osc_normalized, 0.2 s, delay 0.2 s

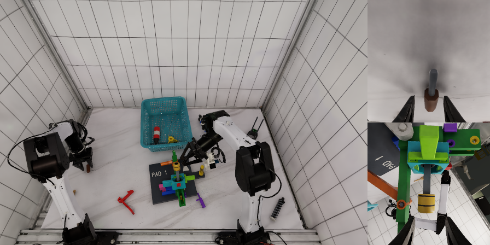R 259 -64 198, -42 77 -48, -86 -16 49, 40. L 321 421 20, -27 -10 -96, 35 -93 -1, 35. Camera -123 -60 886, 65 0 -76, 0 -100 0

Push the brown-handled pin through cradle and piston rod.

[0.000, 0.000, 0.000, 0.000, 0.000, 0.000, 0.13, -0.002, 0.000, 0.001, 0.000, 0.000, 0.000, 0.24]
